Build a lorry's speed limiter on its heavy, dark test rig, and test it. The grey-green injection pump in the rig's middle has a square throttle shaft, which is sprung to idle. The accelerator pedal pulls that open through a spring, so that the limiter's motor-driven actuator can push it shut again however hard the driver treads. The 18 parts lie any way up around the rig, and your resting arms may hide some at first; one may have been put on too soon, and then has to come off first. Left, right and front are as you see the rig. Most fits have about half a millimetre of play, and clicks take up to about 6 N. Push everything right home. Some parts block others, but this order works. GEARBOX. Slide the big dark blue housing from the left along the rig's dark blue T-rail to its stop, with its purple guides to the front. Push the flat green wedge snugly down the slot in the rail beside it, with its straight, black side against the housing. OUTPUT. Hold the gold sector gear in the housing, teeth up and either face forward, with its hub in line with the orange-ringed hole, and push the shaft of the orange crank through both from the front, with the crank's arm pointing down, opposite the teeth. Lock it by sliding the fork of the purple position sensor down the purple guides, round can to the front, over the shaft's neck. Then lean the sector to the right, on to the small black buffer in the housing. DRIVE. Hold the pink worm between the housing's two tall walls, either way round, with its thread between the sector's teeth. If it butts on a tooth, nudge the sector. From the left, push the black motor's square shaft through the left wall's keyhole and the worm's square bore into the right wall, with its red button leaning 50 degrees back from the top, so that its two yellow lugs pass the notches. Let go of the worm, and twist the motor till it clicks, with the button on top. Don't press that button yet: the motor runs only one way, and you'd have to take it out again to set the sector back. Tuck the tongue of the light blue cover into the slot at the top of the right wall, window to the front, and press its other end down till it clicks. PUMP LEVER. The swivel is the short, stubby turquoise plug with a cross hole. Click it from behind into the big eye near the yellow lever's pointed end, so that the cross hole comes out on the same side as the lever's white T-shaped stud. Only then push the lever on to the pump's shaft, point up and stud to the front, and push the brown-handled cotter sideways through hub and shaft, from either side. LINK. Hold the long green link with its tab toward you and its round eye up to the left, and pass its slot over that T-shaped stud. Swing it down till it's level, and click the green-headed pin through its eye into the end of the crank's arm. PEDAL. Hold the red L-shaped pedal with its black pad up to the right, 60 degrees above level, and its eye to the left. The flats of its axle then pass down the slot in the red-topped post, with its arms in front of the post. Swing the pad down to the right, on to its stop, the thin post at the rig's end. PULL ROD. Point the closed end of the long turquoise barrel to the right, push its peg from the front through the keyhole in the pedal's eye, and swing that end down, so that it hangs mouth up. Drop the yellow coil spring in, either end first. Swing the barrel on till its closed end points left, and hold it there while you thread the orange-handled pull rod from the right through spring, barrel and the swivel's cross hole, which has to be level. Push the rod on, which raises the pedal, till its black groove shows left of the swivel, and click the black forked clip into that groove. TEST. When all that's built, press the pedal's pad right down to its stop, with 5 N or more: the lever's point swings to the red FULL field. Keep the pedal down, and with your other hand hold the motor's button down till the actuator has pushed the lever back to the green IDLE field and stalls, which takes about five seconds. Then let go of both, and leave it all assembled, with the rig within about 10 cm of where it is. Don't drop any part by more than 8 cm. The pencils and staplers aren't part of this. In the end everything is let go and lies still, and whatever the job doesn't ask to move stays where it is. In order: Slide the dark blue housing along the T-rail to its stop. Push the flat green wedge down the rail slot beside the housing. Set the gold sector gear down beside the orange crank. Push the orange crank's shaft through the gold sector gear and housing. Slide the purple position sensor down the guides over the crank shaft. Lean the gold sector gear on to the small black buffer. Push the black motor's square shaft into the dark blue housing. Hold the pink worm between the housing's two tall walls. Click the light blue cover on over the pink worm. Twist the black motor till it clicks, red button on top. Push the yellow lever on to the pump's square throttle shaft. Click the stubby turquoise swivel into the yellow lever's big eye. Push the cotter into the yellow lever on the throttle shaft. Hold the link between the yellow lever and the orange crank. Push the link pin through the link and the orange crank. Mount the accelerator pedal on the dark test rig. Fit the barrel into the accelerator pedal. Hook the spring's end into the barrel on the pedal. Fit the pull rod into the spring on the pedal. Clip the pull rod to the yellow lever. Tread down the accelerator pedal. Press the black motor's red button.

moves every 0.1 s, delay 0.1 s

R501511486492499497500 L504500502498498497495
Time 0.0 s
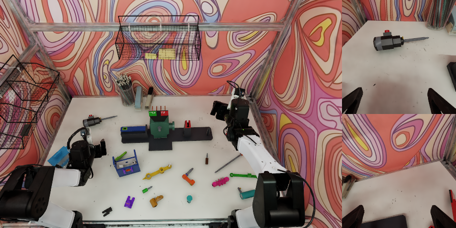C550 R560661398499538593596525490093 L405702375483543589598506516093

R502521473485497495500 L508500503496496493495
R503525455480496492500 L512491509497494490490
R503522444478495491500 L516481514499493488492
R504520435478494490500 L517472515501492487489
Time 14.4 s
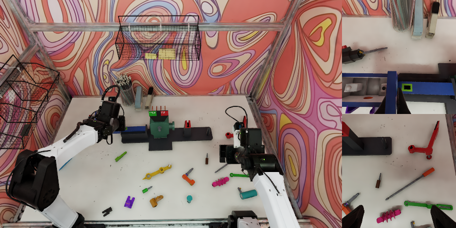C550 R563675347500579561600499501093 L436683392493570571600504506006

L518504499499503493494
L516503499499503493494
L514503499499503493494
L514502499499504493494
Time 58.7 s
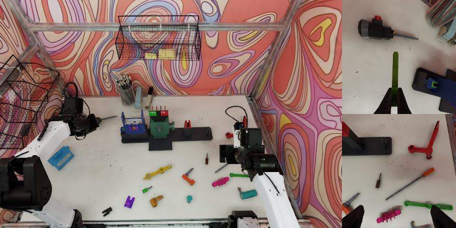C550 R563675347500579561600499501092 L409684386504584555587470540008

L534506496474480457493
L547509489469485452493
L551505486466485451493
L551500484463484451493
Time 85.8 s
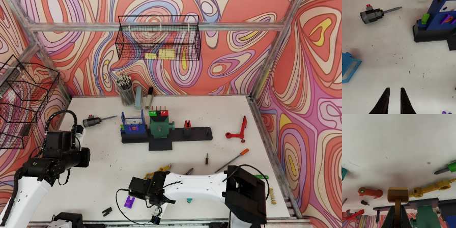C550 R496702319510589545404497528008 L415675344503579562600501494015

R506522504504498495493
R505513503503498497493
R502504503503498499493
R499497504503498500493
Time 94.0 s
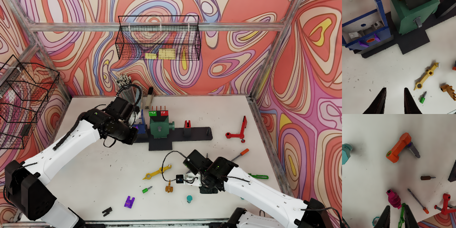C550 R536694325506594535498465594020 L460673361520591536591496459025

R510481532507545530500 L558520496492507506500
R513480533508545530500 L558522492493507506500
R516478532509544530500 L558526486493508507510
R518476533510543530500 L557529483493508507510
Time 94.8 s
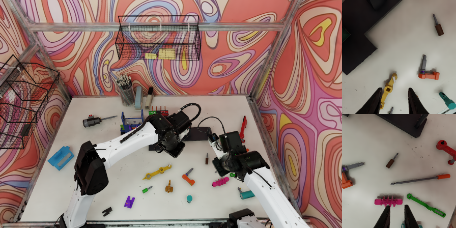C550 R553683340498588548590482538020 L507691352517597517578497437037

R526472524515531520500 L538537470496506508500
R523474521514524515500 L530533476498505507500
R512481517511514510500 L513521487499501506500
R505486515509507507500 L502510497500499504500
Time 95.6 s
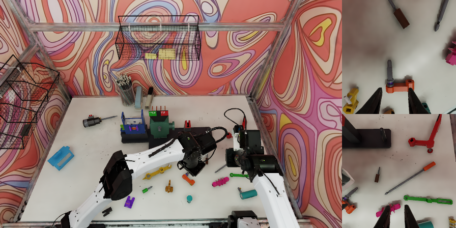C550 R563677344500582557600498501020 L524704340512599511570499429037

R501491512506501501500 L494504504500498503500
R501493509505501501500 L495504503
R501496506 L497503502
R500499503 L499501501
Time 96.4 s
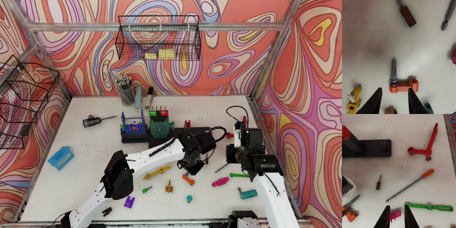C550 R563674348500578562600500500020 L522704341509599511572501430037

R500502499
R500502499
R500502499
R500502499
R500502499
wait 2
R500502499
hold
R500502499
hold
L503505504501500498500
L505511509502500497500
L504518510502499497500
L502523509
L501523507501500500500
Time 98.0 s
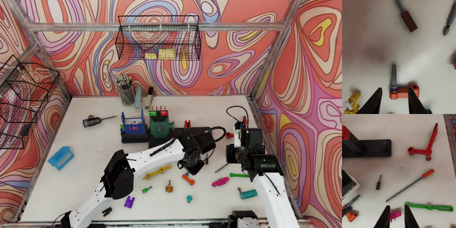C550 R563674348500578562600500500020 L523707343511599512572500431037

L502520505
L502519503
L499519502
L498518501500501502488
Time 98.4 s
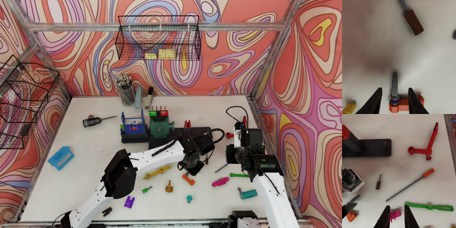C550 R563674348500578562600500500020 L523711344512598513572500431037

L498516501499501502488
L498512501499501502493
L498509501
L498504501
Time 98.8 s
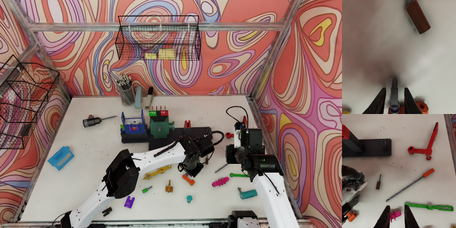C550 R563674348500578562600500500020 L523716344510599512573501431026

L499502501
L499502501
L499502501
hold
L499502500
L499502499
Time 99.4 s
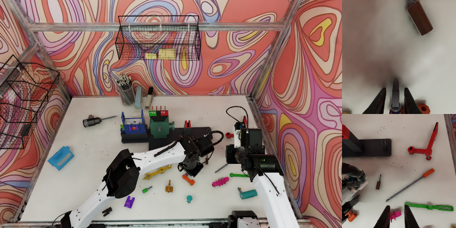C550 R563675348500578562600500500020 L523716344510599512572501431026

L499502499
hold
hold
hold
L500500499500500500474
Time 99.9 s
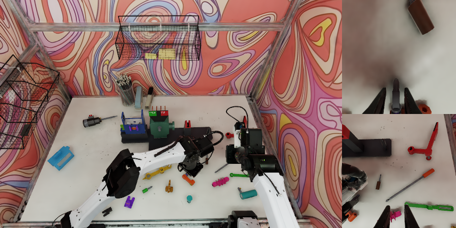C550 R563675348500578562600500500020 L523716344510599512572501431026

L500500499500499500474
L500500499500499500491
L500500499500500500491
L500500499500500500491
R499499501500501501500 L498500498
R498498502501502503500 L496500497499500502491
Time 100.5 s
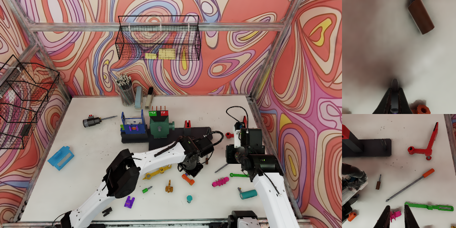C550 R563675348500578562600500500020 L523716344510599512572501431009

R488493504505508512506 L497491496498500501491
R478488505510513522506 L498482495497499500491
R466480506517519532512 L508466499496497490491
R461472508522524539509 L518452504495494480491
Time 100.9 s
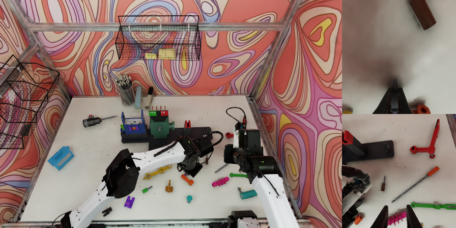C550 R559674347496576565599511493028 L522716344509599511572501431009

R460466509526528545514 L521438512492490465491
R463463510528532549510 L523423520491486453491
R464461509529533553515 L518416524489483446491
R466456508530534556510 L519414526489482441491
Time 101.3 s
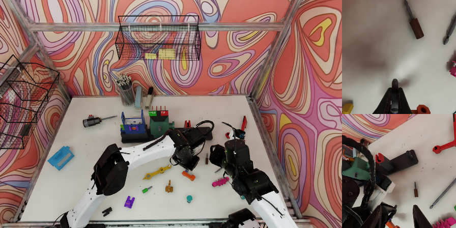C550 R543669346483557581585550483046 L522706347531595504577477441009

R468454507529534558514 L515417524488483440491
R469454505527533560510 L513419521488484440491
R471460503524531558519 L511414521490484439491
R471466501521528555515 L507408522491484439491
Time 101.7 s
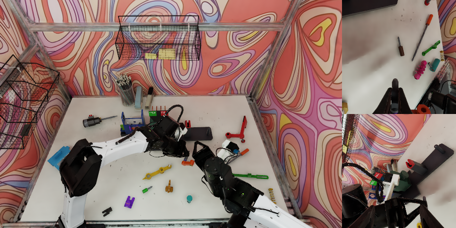C550 R527663345480528594548586485066 L518693354570571506568435467009

R472482500514521540507 L502404521492483438491
R472493499509513527500 L497400521494483438491
R486493500506509518500 L493407518494483440491
R497489500505507514500 L489411516493482442491
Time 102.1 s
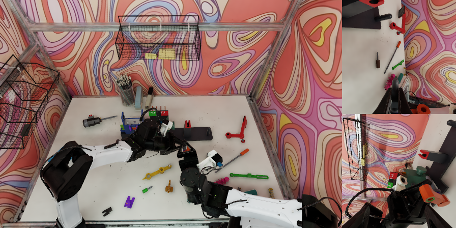C550 R513664344487514598521597489076 L515683360592534520536407493009

R504487501504506511500 L491433511493486454491
R503491500503504507500 L494457508493489466491
R502494499502502504500 L498471505497494478491
R501496499501502502500 L499478502500497486491
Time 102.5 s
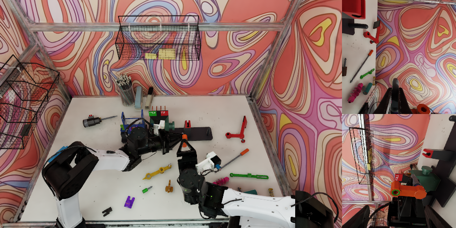C550 R513661345490510599511599491076 L513673363594503533501400508009

L500475501503499490491
L500475501505500492491
L501479500505500494491
L501480499505500494491
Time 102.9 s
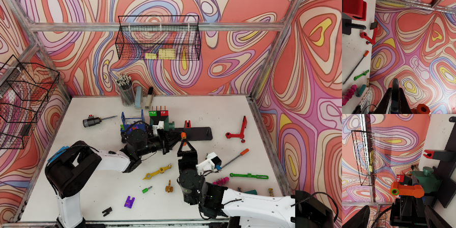C550 R514661344492509599510599492076 L512672364594499535495401511009

L501482499505500495491
L501486500504500496491
L501490500503500498491
L501493500
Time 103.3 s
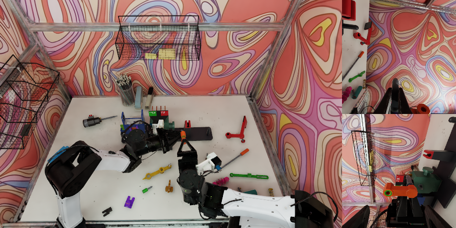C550 R514661344492509599510599492076 L512669364593495536491401507009

L501495500
L501496500
L501496500
L501497500
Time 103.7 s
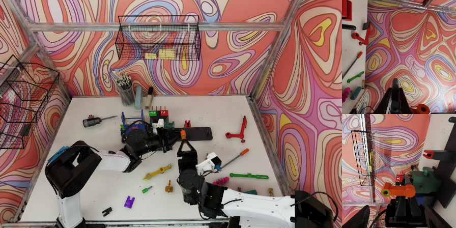C550 R514661344492509599510599492076 L512668364593494536491401507009

hold
hold
hold
hold
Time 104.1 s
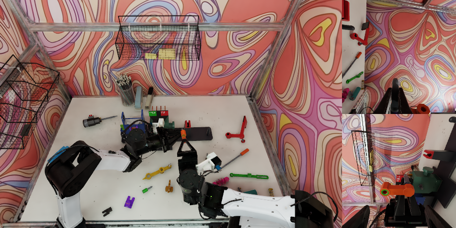C550 R513661344492509599510599492076 L513667364593493536490401506010

hold
hold
R498500505500498501500
R497499510501496502500
R497499514501496502500
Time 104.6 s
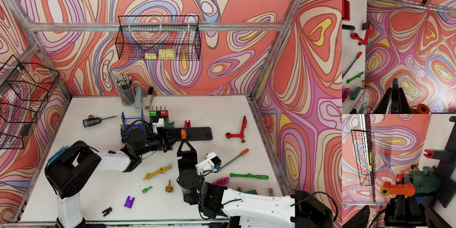C550 R513661344492509599510599492076 L513667364593494536491401506010

R499499516501497502500
R499500513
R499499511501499500500
R499498509
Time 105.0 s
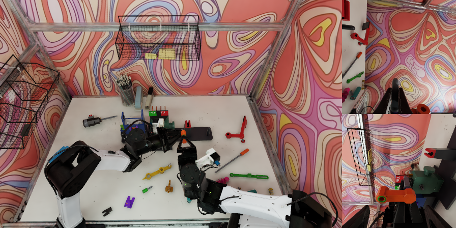C550 R513662349489510599509599491076 L513667364593494536491401506010

R500497509
R500496509
R500495510
R500495510
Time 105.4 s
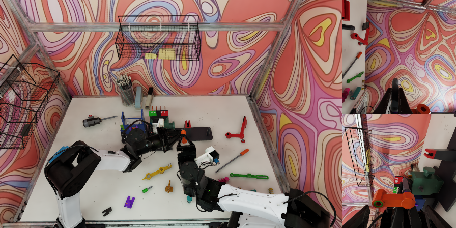C550 R512662351489510599510599491076 L513667364593494536491401506010

R500495509
R501496508
R501496507
R501496506
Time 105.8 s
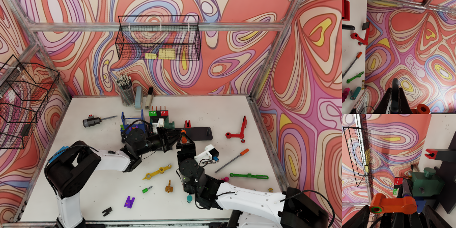C550 R512663353489510599510599491076 L513667364593494536491401506010

R501496504
R501496503
R502496503
R502496503
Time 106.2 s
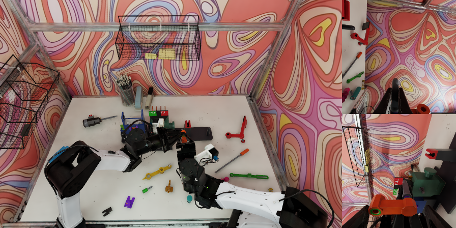C550 R512663354489510599509599491076 L513667364593494536491401506010

R502497502
R501498501
hold
hold
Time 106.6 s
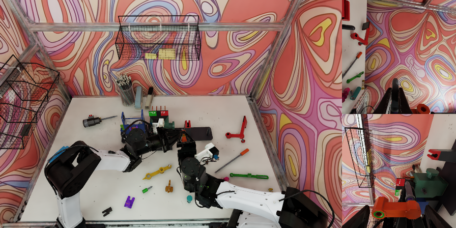C550 R512661354489509599509599492076 L513667364593494536491401506010

hold
hold
R500501500500501499471
R501501500500501499471
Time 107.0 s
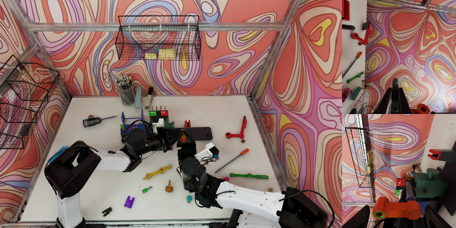C550 R512661354489508599509599492069 L513667364593494536491401506010

R501501500500501499486
R500501500500501499488
R500501500500501499488
R501501500500501499488
hold
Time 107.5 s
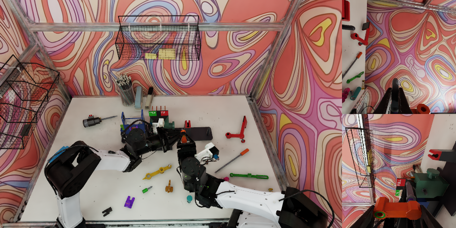C550 R512661354489508599509599493060 L513667364593494536491401506010

hold
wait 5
L500500500500500500514
L500500500500500500512
L500500500500500500510
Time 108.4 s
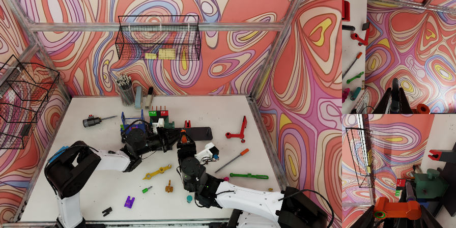C550 R513661354490508599509599493060 L513667364593494536491401506016

R498501499 L500499499
R497500499 L493499497501501499500
R497500500 L487499494
R498500500 L478502492
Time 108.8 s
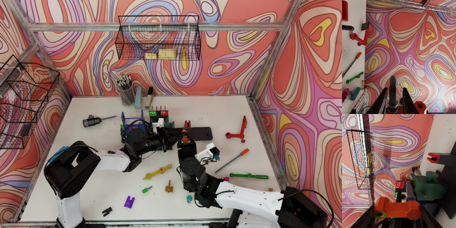C550 R514661355492508599510599493060 L512667364593493536490401505021

R498500500 L473505489
R497500499 L472508492
R498500499 L475510494498500502500
L484509495
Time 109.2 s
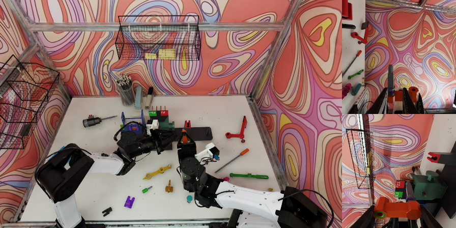C550 R513662355491508599510599493060 L506666361593492536490401505021

L491508497
L495509498
L496512499498500502500
L496513500498500502500
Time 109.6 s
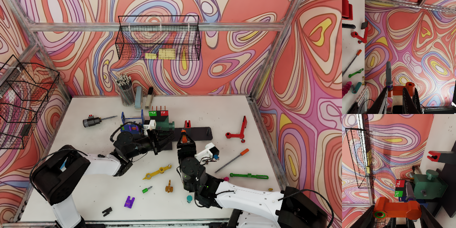C550 R513662354490508599510599492060 L504665360593491535489401504021

L496512500498500502500
L496511500
L497508501
L499506501
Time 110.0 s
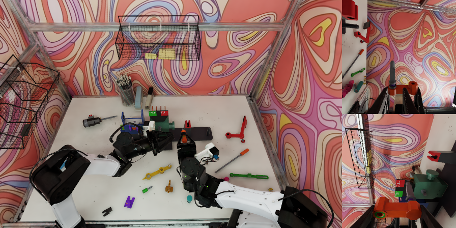C550 R513662354490509599510599492060 L503667360593493535490401505021

L500503501
L500503501
L501504501
L501504501
L501503501
